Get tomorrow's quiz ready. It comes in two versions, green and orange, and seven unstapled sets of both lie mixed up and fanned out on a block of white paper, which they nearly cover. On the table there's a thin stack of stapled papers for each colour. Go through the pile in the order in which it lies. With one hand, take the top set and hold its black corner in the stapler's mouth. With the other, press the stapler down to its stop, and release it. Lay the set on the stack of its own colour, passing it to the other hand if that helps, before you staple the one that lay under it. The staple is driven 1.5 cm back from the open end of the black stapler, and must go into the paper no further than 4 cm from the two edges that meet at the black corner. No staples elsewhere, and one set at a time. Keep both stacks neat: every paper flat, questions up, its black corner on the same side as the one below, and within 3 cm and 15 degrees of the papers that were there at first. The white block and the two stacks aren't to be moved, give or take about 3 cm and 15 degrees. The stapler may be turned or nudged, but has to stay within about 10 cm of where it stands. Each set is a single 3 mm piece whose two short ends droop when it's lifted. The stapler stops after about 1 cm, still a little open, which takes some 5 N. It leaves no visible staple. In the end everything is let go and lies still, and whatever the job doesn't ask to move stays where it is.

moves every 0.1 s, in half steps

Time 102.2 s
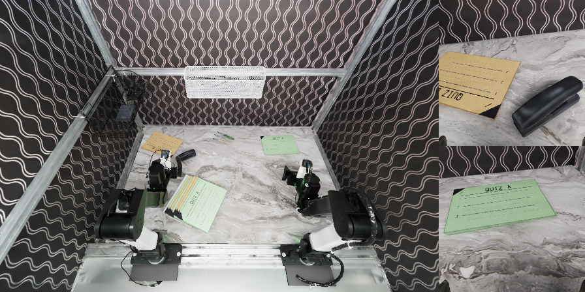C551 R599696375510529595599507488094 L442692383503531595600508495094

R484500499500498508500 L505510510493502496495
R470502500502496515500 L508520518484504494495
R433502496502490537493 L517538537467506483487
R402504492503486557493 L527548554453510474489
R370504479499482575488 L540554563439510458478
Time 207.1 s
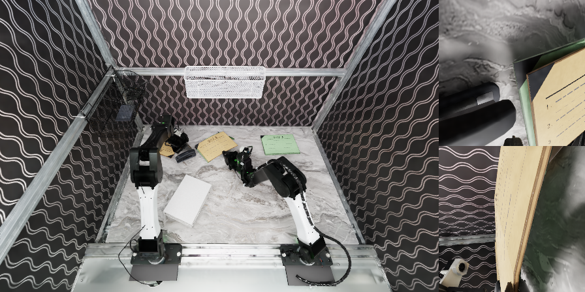C551 R509707409446522582516598484006 L464702410551583521574445537000

R498476509507500501494
R499478507507500501494
R499482504507500501494
R500484503
R500486503
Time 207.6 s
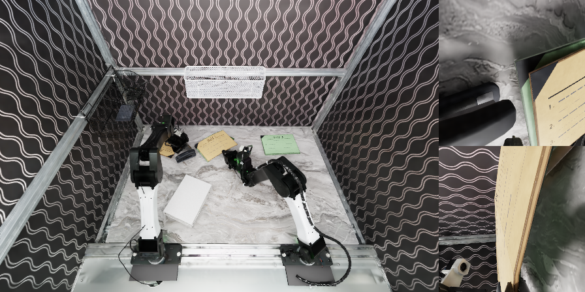C551 R509706409446521582516598486006 L464702410551583521574445537000

R500486503
R500486503
R500488503
R500490503
R501492501
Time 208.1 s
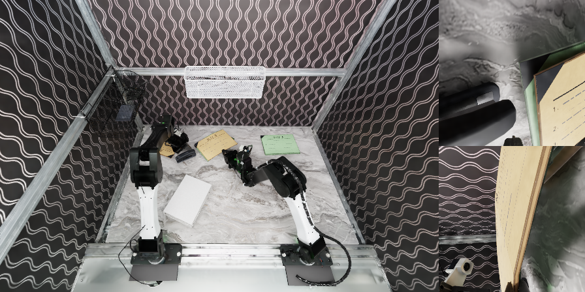C551 R509705410446519582516598488006 L464702410551583521574445537000

R501494501
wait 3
R503466500506500505494
R506434500513502509494
R517418494513502512494
R528408487513504512494
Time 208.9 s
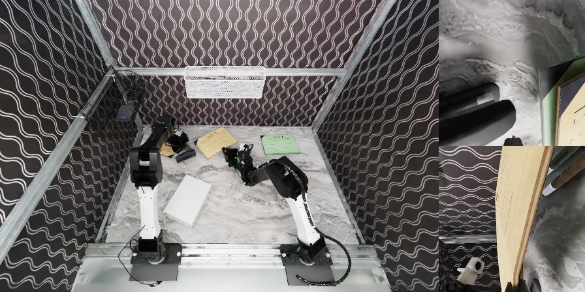C551 R509698409446514583513599492006 L464702410551583521574445537000

R529414465510500512494
R527428449506498511494
R508450423502490510494
R488462406499484510494
R469472391498478509494
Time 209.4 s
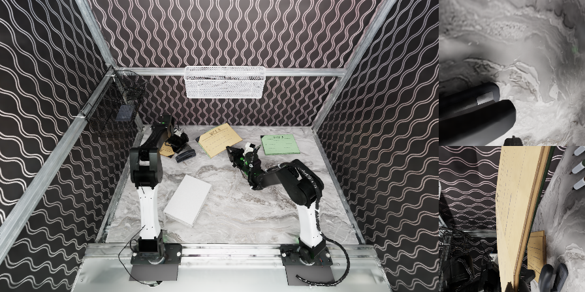C551 R514686401445507583508600497006 L464702410551583521574445537000

R455476380498474509494
R450478376499472507494
R454480378497472506494
R456482379497472506494
R459486379496472504494
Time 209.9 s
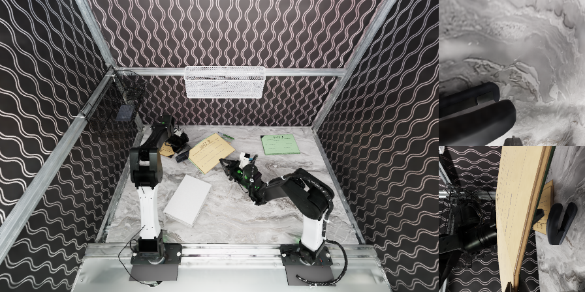C551 R504682376431506573506600498006 L464702410551583521574445537000

R459492379496472504494
R459498379494472503494
R462516379490472496494
R464530379487474491494
R466532380487474491494
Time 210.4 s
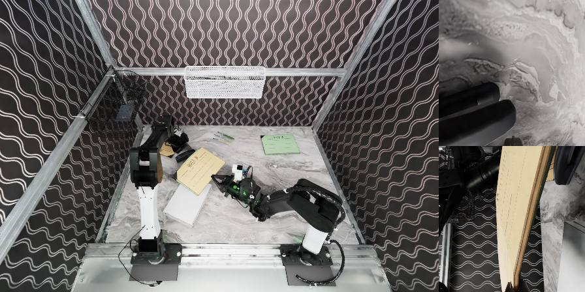C551 R494681353419507558507600498006 L464702410551583521574445537000

R466536383488476489495
R469542394490478491495
R471546407491482492495
R481554434493488493495
R488562457493494493495
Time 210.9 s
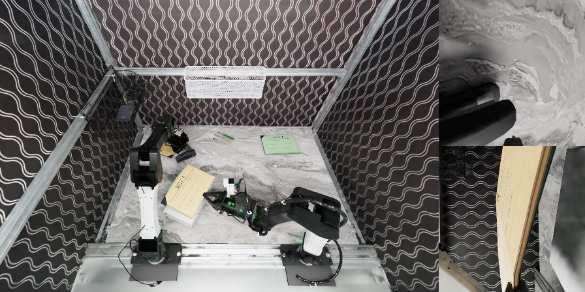C551 R486684334411509545509600497006 L464702410551583521574445537000

R496576480493498493495
R500578492491500492495
R503566494493500493495
R504550493494500497495
R505542494494500495495
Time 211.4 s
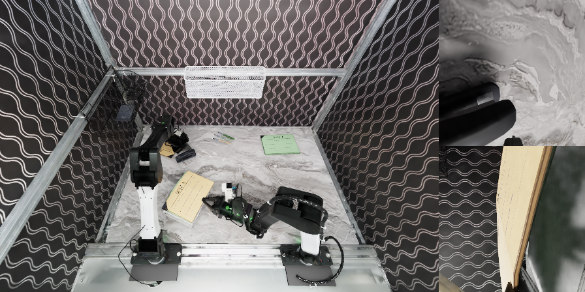C551 R485694333412513545512599495006 L464702410551583521574445537000

R507546493491500489495
R508542491491500489495
R508540491491498489495
R508538491491498489495
R507538490491498489495
R507540490491498489495
R507540490491498489495
R507536490492498490495
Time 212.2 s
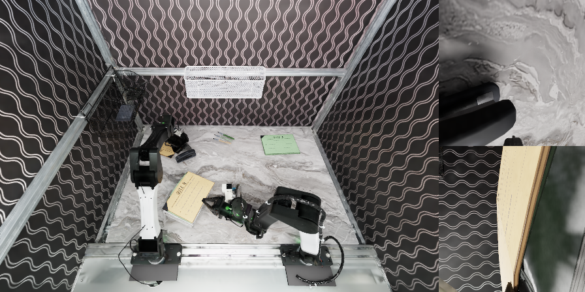C551 R485696333412515545513599494006 L464702410551583521574445537000

R507532490494498492495
R504522493497498494495
R501510496
hold
R499496499
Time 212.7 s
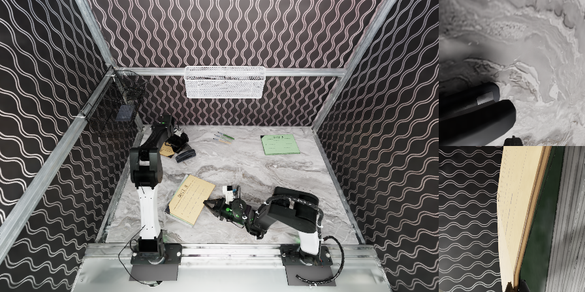C551 R486700332413519545517598491006 L464702410551583521574445537000

R499496499
R499496499
R500496500
R500496500
R500496500
R500496500
R500496500
R500496500
R500502500501500501507
R499508501
R500514500500500500514
R500516500
R503516500
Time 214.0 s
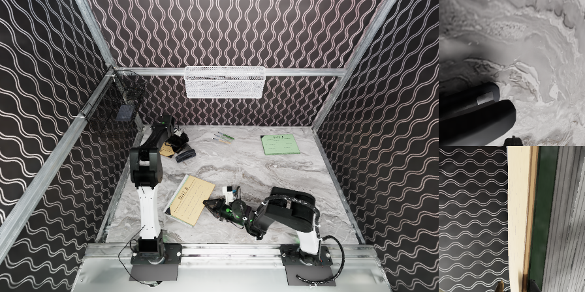C551 R486701332412518545516598492019 L464702410551583521574445537000

R507522498499500499493
R507528498500500497508
R506530500498500496511
R503530500498500496524
R503526500498500496517
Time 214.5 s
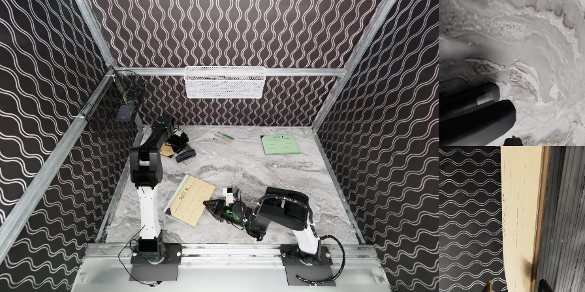C551 R486704332412517545515599493038 L464702410551583521574445537000

R503522500498500496509
R503522500
R503522500497500494500
R503522500498500493500
R503524500497500492500
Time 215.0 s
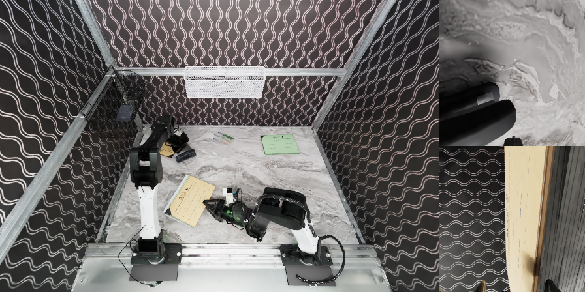C551 R486703332412514545513599493043 L464702410551583521574445537000

R504524501497500492500
R503524500497500492500
R503522500497500492500
R503518500498500493500
R501510501
